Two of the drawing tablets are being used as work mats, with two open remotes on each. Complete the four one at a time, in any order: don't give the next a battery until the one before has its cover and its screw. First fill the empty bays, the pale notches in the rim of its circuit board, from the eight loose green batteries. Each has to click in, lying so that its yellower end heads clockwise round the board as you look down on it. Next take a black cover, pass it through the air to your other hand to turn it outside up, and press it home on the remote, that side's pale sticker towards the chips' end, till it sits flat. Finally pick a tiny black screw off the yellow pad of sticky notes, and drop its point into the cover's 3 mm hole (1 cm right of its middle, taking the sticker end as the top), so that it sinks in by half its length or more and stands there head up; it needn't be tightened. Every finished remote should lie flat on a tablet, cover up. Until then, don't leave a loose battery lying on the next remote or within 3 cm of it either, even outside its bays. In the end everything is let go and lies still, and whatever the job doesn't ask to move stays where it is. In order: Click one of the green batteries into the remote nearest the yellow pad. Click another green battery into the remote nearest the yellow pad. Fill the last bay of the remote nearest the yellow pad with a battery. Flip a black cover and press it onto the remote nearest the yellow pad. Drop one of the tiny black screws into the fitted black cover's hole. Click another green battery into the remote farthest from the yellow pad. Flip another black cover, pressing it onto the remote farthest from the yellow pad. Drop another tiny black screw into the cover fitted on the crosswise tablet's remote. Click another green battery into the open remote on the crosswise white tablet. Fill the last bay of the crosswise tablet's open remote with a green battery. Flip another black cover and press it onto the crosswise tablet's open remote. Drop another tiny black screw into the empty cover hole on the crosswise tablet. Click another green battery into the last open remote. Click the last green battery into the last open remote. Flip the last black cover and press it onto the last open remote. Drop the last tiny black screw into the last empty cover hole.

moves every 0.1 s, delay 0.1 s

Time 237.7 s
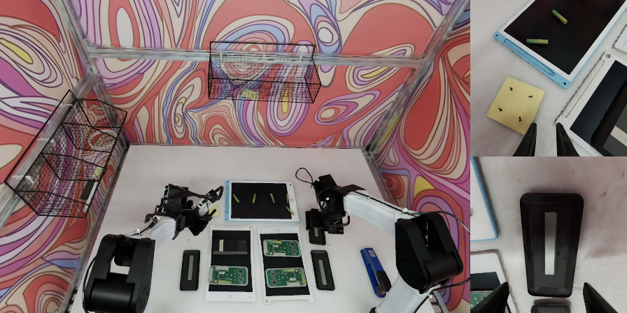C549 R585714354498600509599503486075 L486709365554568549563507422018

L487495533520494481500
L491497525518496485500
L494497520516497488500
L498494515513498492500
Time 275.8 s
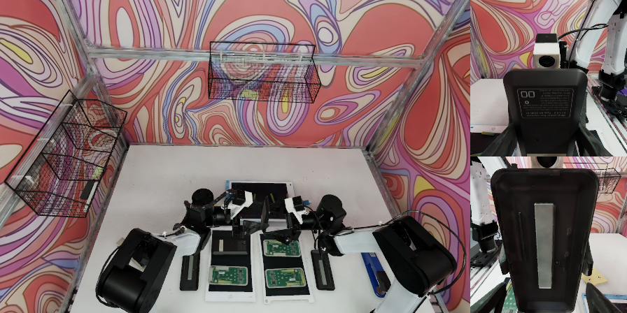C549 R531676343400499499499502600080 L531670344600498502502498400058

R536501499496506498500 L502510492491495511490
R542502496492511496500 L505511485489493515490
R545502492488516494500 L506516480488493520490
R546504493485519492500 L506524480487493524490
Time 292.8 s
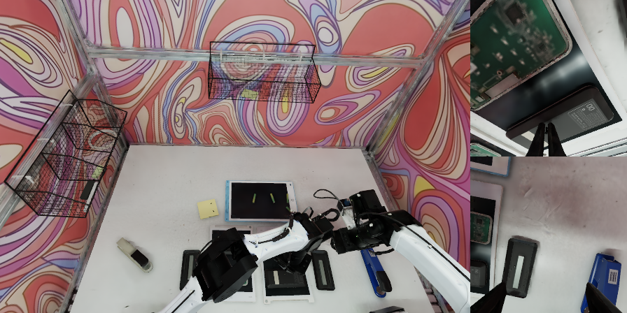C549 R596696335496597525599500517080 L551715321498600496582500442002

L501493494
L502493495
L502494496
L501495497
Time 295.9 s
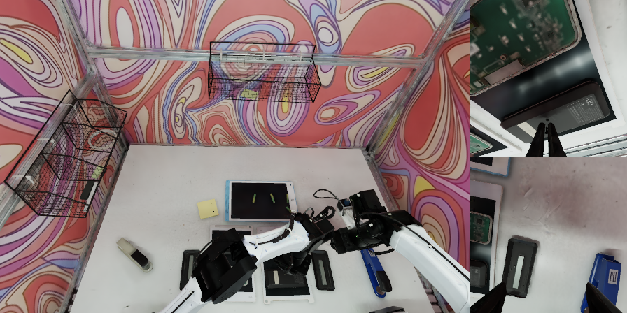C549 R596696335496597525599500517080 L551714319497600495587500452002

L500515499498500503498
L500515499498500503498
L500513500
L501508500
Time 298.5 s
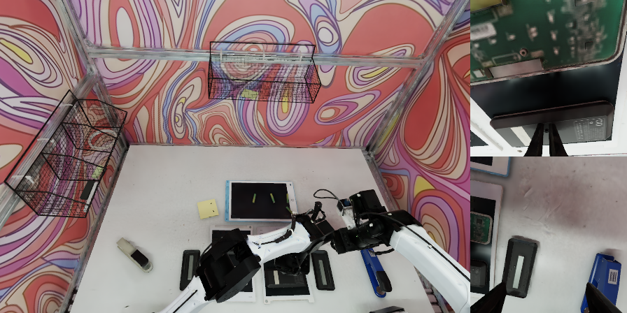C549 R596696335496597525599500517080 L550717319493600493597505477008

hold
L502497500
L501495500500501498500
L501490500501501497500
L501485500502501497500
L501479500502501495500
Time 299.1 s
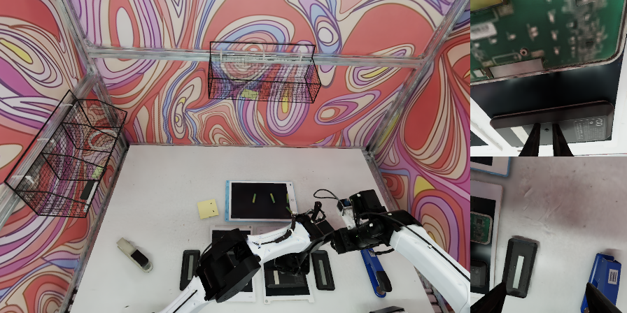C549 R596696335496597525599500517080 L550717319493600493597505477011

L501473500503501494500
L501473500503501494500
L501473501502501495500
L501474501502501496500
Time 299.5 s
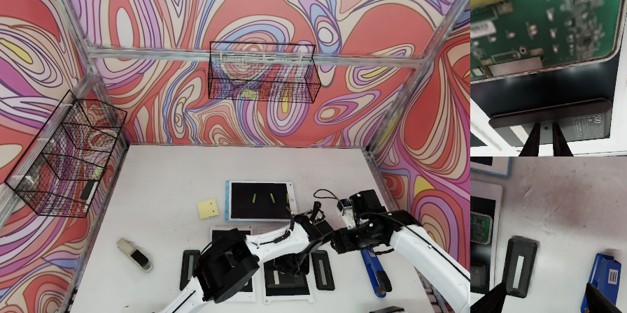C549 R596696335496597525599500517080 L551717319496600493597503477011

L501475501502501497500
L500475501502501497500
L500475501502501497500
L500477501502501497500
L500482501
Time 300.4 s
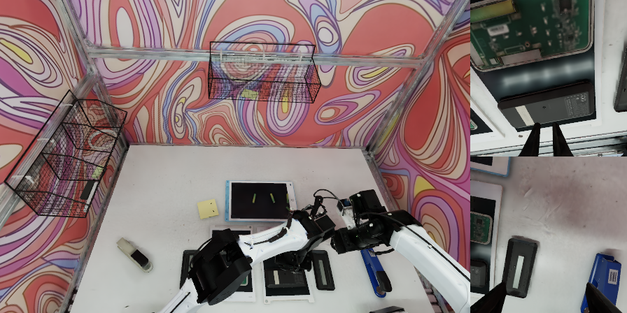C549 R596696335496597525599500517080 L551710319500600495597499477011

L500503500
L500503501
L500503501
L500503501
L500503500
L500503500
L500503500
L500503500
L500503500
L500503500
L500503500
L500503500
L500503500
R493501515501505501460 L500498500500499499500
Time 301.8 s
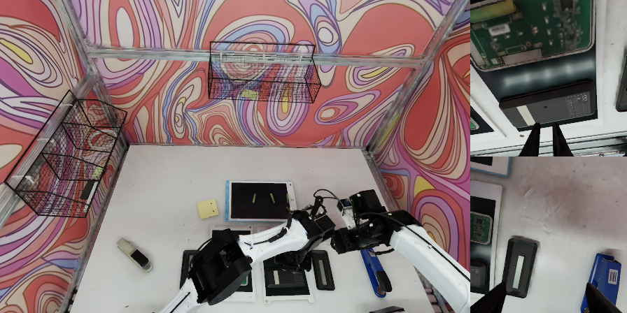C549 R596696335496597525599500517080 L551710319499600496597500477011

R485502530503510502460 L500493500501499498500
R473505549503512502465 L486488502503500498500
R466508561503512501485 L471482504505501498500
R462510568503511501492 L447474509508501497500
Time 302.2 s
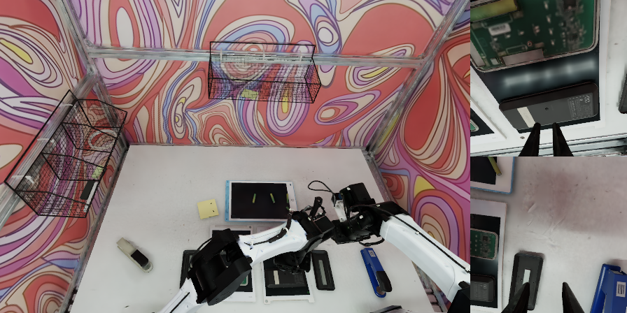C549 R591697343496597525599501511030 L549711318498600496597501476011

R462511569503512502500 L435467517511500494500
R463512568503512502500 L425468524512499494500
R463513567503512501500 L423474525513500494500
R463517566503511501500 L424481522512502496500
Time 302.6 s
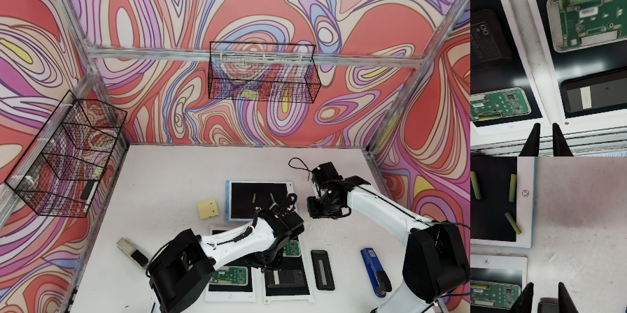C549 R579700366497596527600503502026 L526704320499600502597502478011

R463521564502511500500 L423484520511504496500
R469524554502510500500 L423484520511504497500
R475526544501509499500 L422485519512505497500
R486526523499507498500 L422486517512504498500
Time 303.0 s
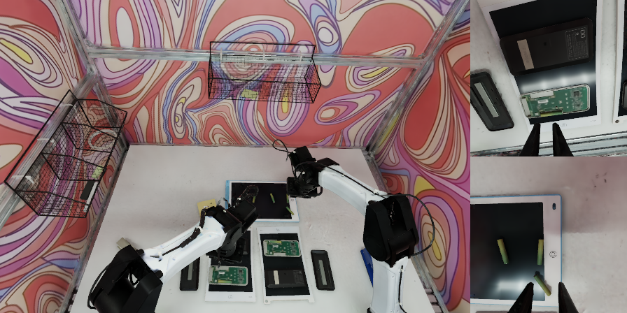C549 R566705388497595532600505493026 L499700325501599510598501480011

R493525512498505498500 L421488516511503498500
R499520502497504497500 L432489515511501498500
R500514501498502498500 L443491513510501498500
R500510501 L464493509508502497500
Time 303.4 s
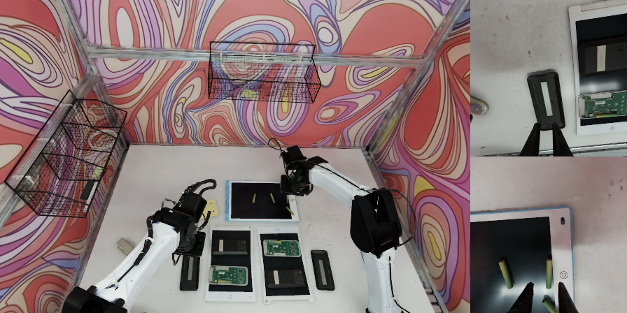C549 R564710392499595531599505489026 L472697330501598519599502486011

R500509500 L477495507507502497500
R500509500 L491496505506503497500
R500509500 L499496503505503497500
R500508499 L502495503504503497500
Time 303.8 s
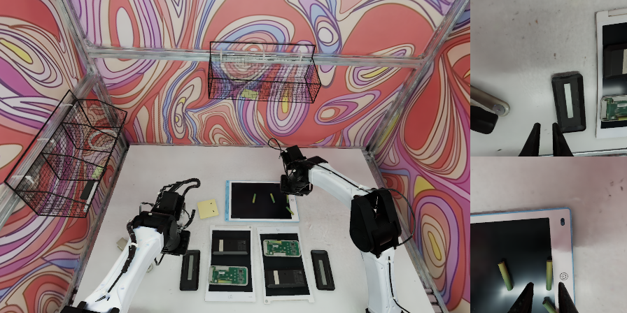C549 R564711392499595531599504489026 L464697331501597523599503486011

R500506499 L502495503504502497500
R499503499 L502496503504501497500
L502496503504500497500
L501496503503500497500
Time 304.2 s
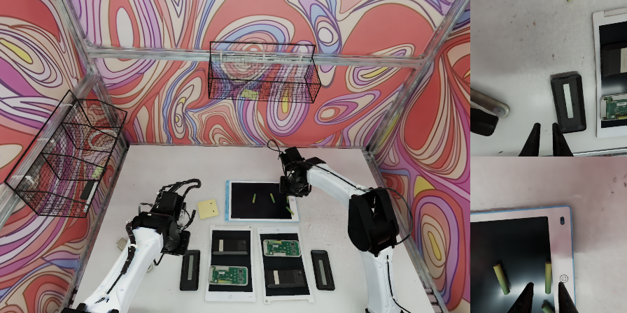C549 R564712392501595530599503488026 L464696331502597524599502484011

L501498502
hold
hold
hold
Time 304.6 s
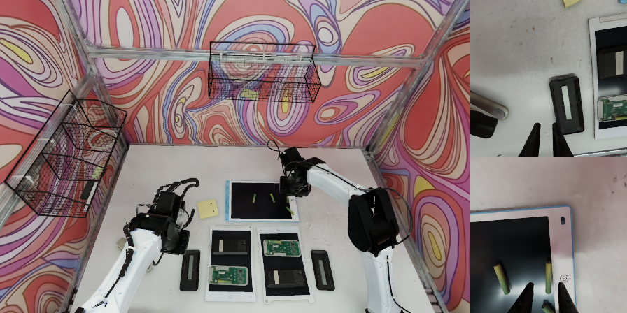C549 R564712392501595530599503488026 L464696332504597526599500484011

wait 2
R500508500499500499500
R500516499497500499500
R501520498496500498500
R501520497496500498500
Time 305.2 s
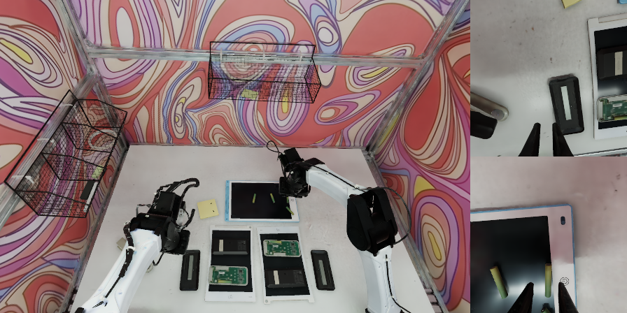C549 R564715392502596529599502488026 L464696332504596526599500484011

R500512498
R499505499
hold
hold
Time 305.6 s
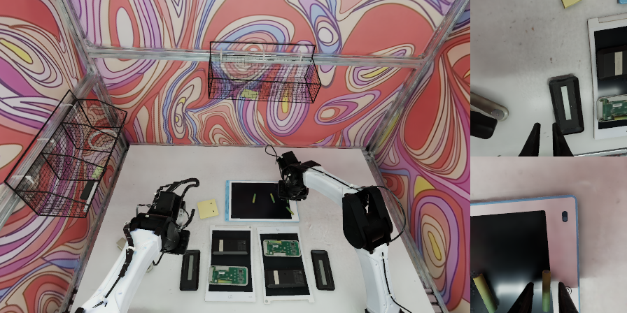C549 R564719391503596527599501488026 L464696332505596526599500484011

R501501498
R502502498
R501502498
R502502498
R501502498
R501501498
R501501498
hold
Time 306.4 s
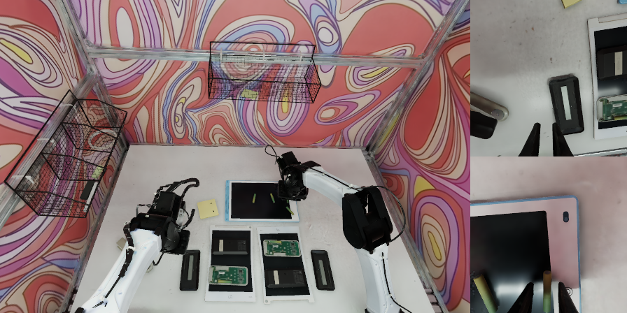C549 R564719391503596527599500488026 L464696332505596526599500484011

hold
hold
hold
R500499500499500500474
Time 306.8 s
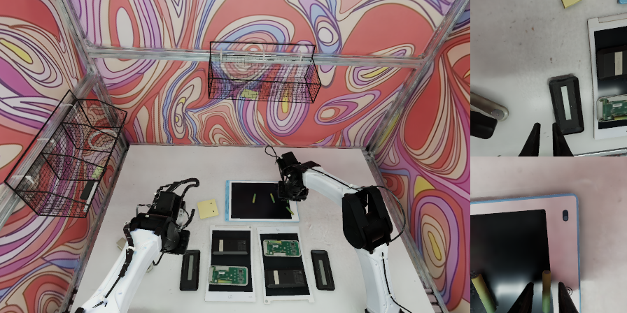C549 R564720391503596526599500488026 L464696332505596526599500484011

R500499500499500500474
R501499500499500500492
R500499500499500500494
R500499500499500500494
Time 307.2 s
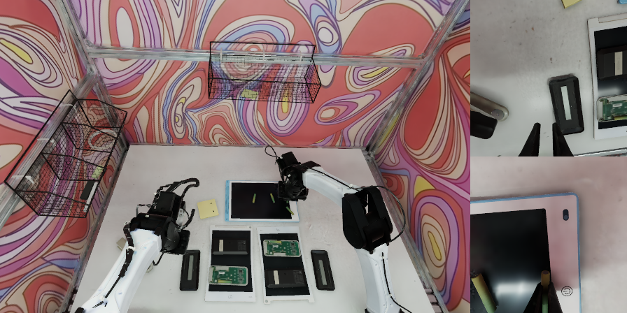C549 R564720391503596526599500488007 L464696332505596526599500484011

R500499500499500500494
R496485494500501501494
R491471488501502501494
R478462466503501502494
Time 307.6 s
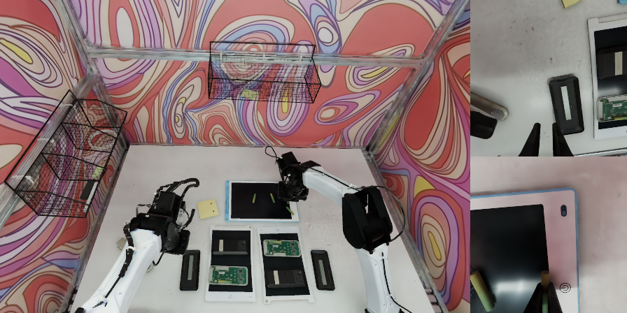C549 R564720390504597524599499488007 L464696332505596526599500484011

R466452447504500503494
R458454431506499504494
R456462429506499505494
R459481428505500505494
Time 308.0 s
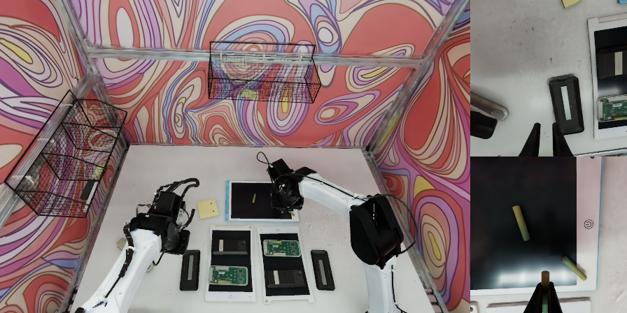C549 R553710372502597524600500491007 L464696332505596526599500484011

R461494431505500504494
R467504441504500504494
R471507452505500504494
R483507473505502504494
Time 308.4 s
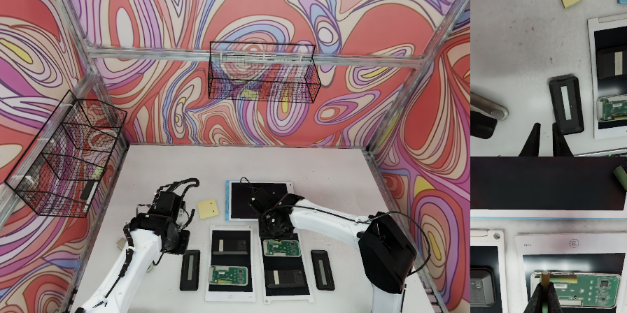C549 R540711347501597524600500498007 L464696332505596526599500484011

R491507487505503504494
R498504499504503503494
R500503503504503502494
R501500504503502501494
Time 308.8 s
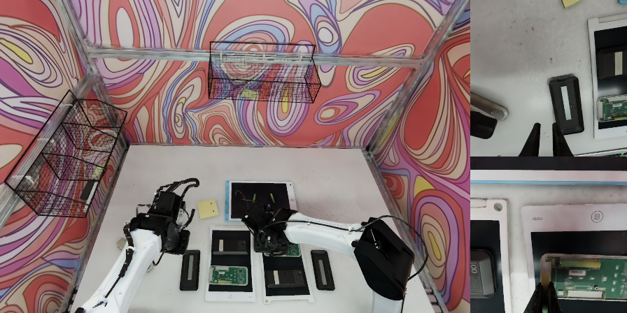C549 R537716341501597524600500497007 L464696332505596526599500484011

R502500503503502501494
R503501502
R502501501
R503500501
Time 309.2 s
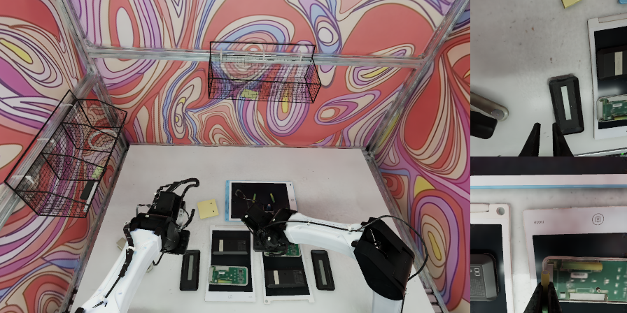C549 R537716341500597525600501496007 L464696332505596526599500484011

R503500501
R502499501
R500497502
R499496502
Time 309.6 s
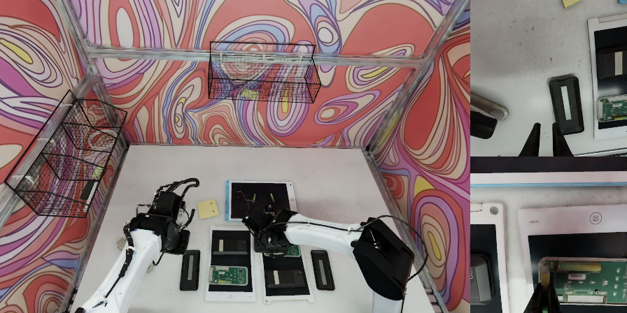C549 R538717341501597526600500495007 L464696332505596526599500484011

R500497501
R500497500
R500497500
R499496500
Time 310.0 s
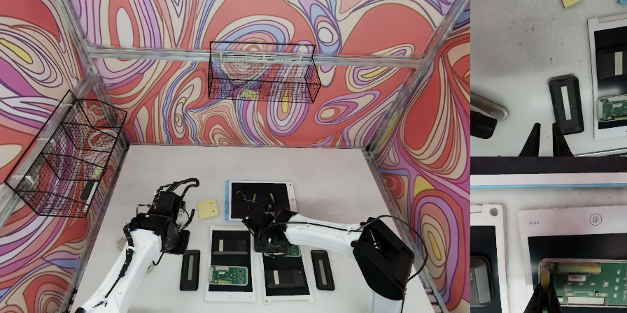C549 R538717342501596527600500495007 L464696332505596526599500484011

R499496501
R499497500
hold
hold
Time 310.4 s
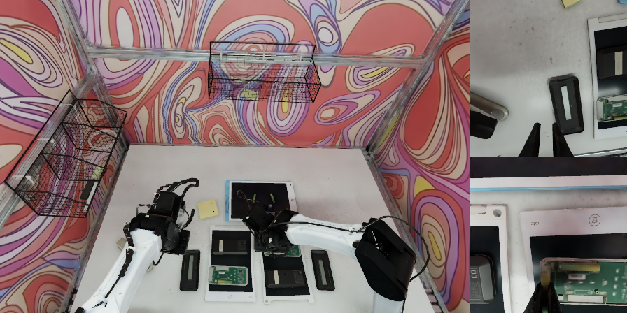C549 R538716342500596527600501495007 L464696332504596526599500484011

hold
R500501500
R500503500499499499494
R500504500
R501506499498499498494
R501507499
R501509499498500498494
R504513496496500496494
R507518493494499495494
R512525487491499493494
R516532481488499491494
R522540472484499488494
R528545466481499486494
R527542468482499487494
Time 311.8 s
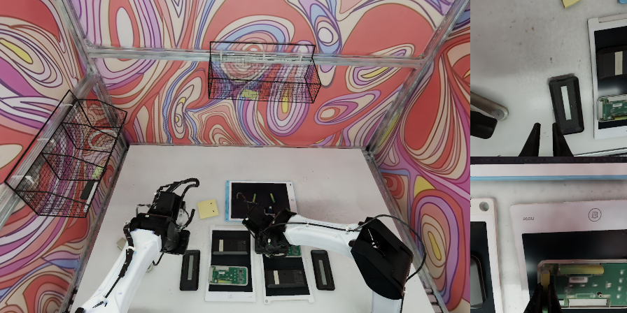C549 R539718340502597525600499495007 L464696332504596526599500484011

R527541469483499487494
R527540469483499487494
R527540469483499487494
R527540469483499487494
R527540469483499487494
R527540469483499487494
R527540469483499487494
R532546462480500485494
R538553456478500483494
R542556452476500482494
R545558448473500480494
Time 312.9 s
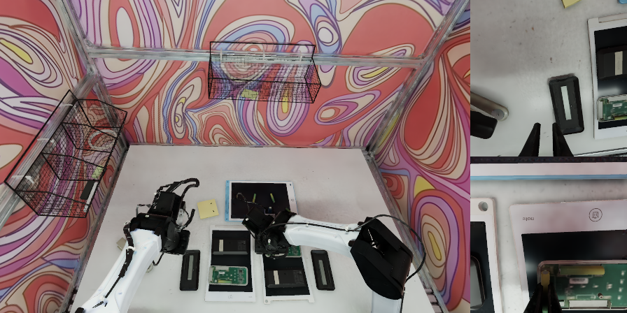C549 R539719340502597524600499495007 L464696332504597526599500484011

R543554451474500481494
R542553451475500481494
R542553451475500481494
R542553451475500481494
R542553452475500481494
R542553452475500481494
R542553452475500481494
R542553452475500481494
R542553452475500481494
R542553452475500481494
R527536469484500488494 L512500513502498500514
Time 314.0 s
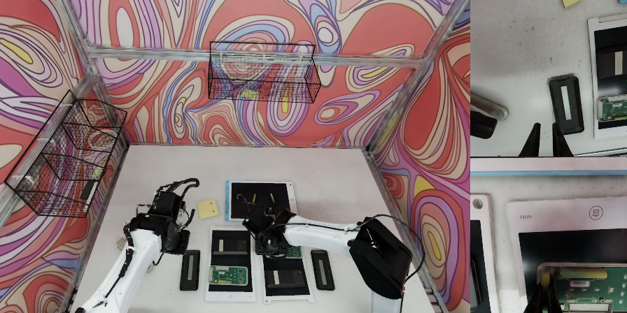C549 R539720340503597524600498495007 L464696332504597526599500484011

R511518487493500494494 L524501526503497499514
R506510493496500497494 L542503543503498499507
R503504498499500498494 L553502557504499499500
R502504497498500499514 L559502565505499498500
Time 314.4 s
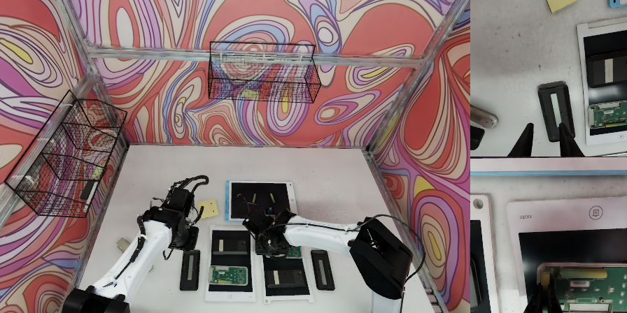C549 R539720340503597524600499495007 L472698337505597523598500482024

R502503497498500499511 L561503565506499498500
R502501497499500500508 L561504564506498498500
R502499497 L561505563505499498500
R502494497500500501500 L561507563505499499500
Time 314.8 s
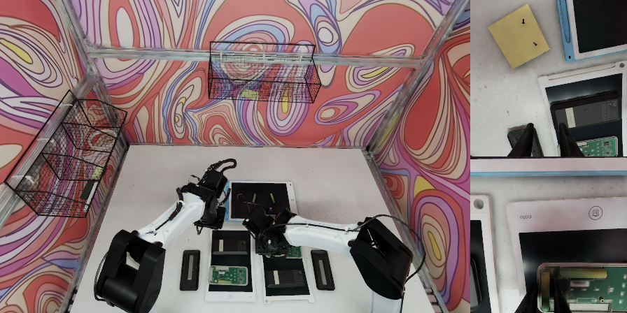C549 R539719340502597524600499495018 L492700355506597525598499479024

R502489497501500502500 L560509561504499499500
R502483497502500504500 L557512556503499500500
R503480497502500504500 L554515550501500500500
R514476496501495501500 L546518542
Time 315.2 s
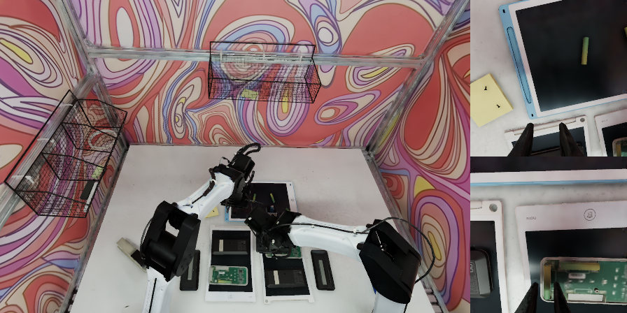C549 R539714340499596527600503495018 L513703376509595529597497478024

R526475495500490498500 L541520536499500502500
R550476492498487496500 L531521525
R569478491497486494500 L525522518498500503500
R580483489496485494500 L515522509498500503500
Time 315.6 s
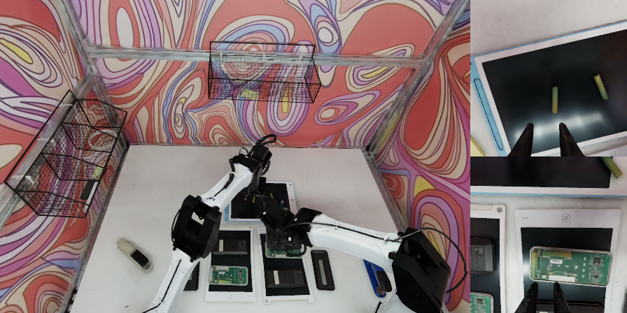C549 R548704340496595530600504500018 L527707389511594531597496477024

R580486488496483494500 L509522505498500503500
R578491487496484495500 L504519501498500503500
R576493486495484496500 L503514501
R565497486494486497500 L503510500
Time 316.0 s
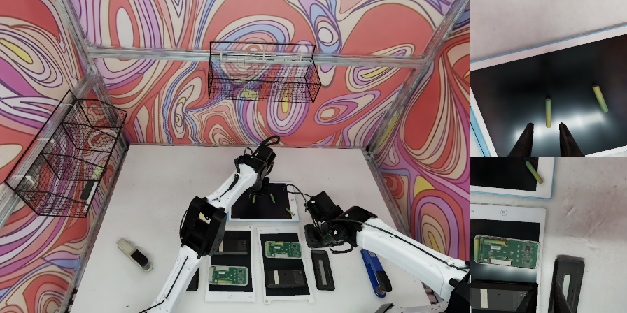C549 R577697339498595531600501506018 L529711391510595530597497476024

R553499487494487498500 L503508501
R533503488494488499500 L503509501
R519505489494489501500 L503508501
R505506492495490501500 L503508500
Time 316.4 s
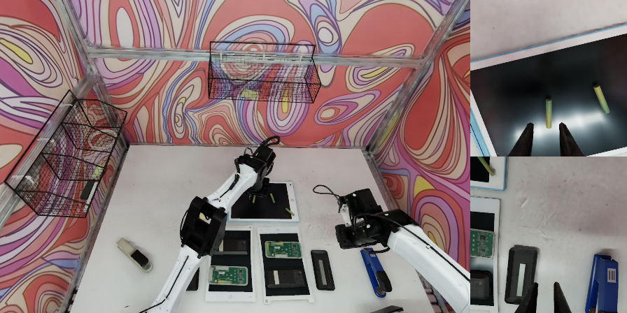C549 R596694337500596530600497509018 L529711391510595530597497476024

R499506494496492502500 L502506500
R496506495496494502500 L501503501
R495506496497496502500
R496505496497497502500
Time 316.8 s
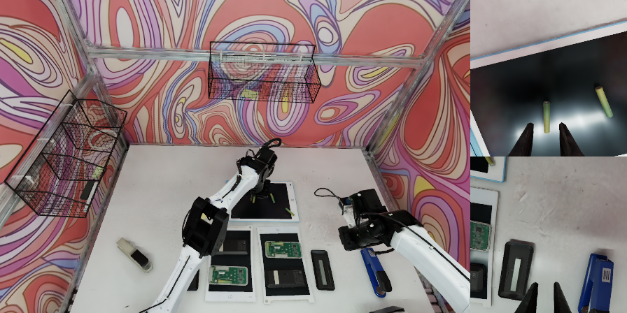C549 R597694336499596528599497514018 L530713391509595529597499476024

R496505497497497502500
R496505497497498502500
R497504498
R499504499
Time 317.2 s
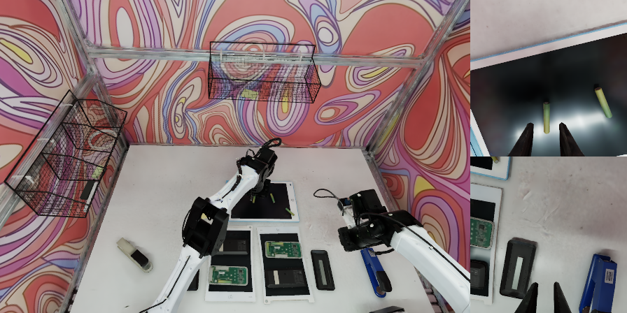C549 R596695335497596527599499516018 L530713391509595530597499476024

R500503499
R500502500
hold
hold
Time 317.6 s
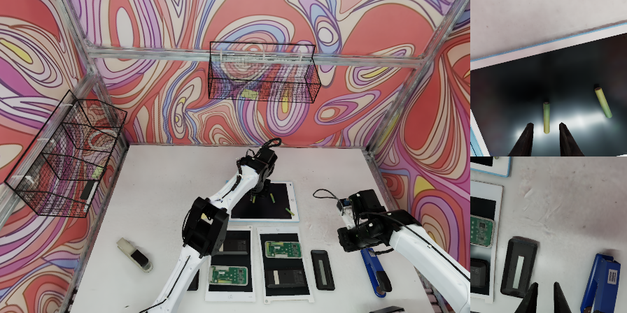C549 R596696335496597525599500517018 L530713391509595530597499476024

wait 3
L501507499499500500500
L502515498498500501500
L501520497497500502500
L500523497496499502500
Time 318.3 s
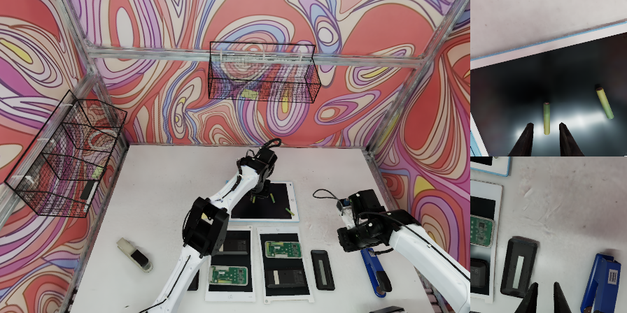C549 R596696335496597525599500517018 L530715391508595529597499476024

L500516498
L501508499
L501501499
hold
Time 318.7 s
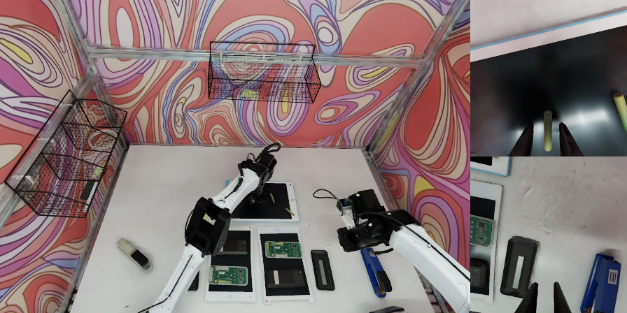C549 R596696335496597525599500517018 L529720390506596526597500477024

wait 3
L501500499500501500475
L501500499500501500475
L501501499500501500492
L501500499500501500494
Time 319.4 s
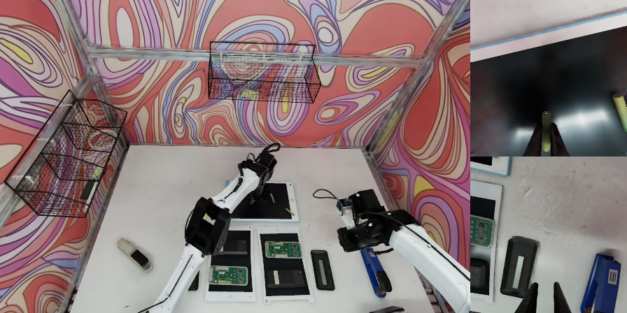C549 R596696335496597525599500517018 L530720390506596526597500477006

L501500499500501500494
L501500499500501500494
L505488493500515501494
L509475487500529502494
L516466466500543502494
L523456449501552500494
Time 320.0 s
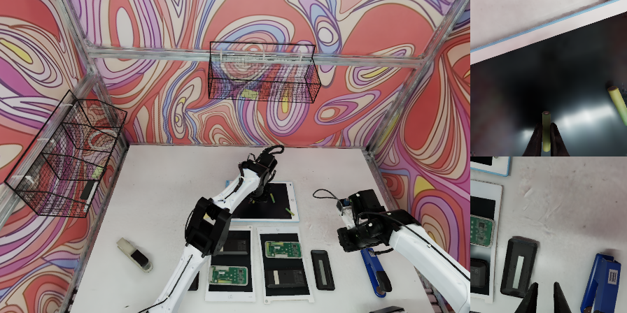C549 R596696335496597525599500517018 L530720389508597524593502464006

L529453436502556498494
L537454437505557494494
L538466438506555493494
L535479437505553493494
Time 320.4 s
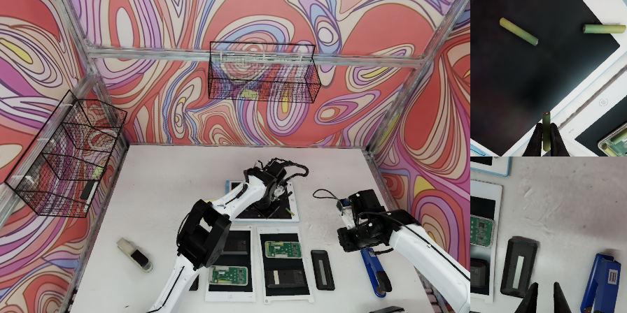C549 R596696335496597525599500517018 L537711367516598514562501422006

L533488437505549493494
L532492438505546492494
L529495447505537492494
L526498457504529492494
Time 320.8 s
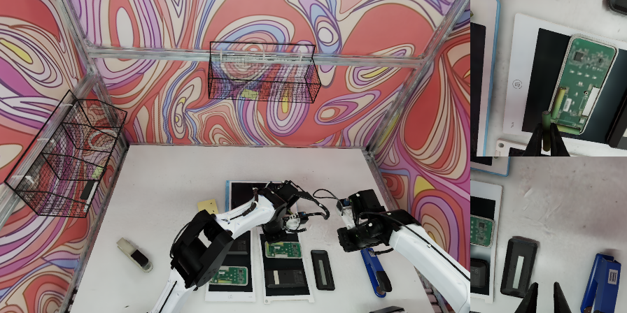C549 R596696335496597525599500517018 L544712344523597504518500402007

L519500475503517493494
L512501488502509494494
L508498497501504495494
L507498500500502496494
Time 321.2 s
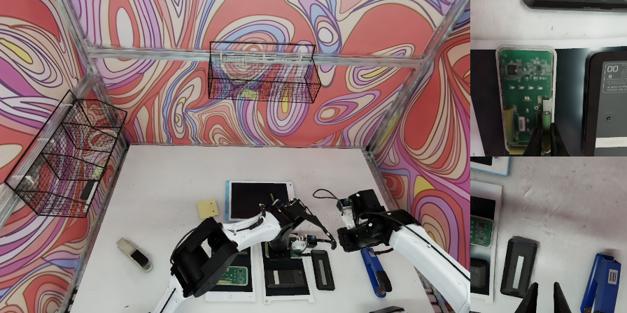C549 R596696335496597525599500517018 L548717334524597500499500400007

L506494502500502496494
L505494502499501496494
L504494501499501497494
L503495500499501497494
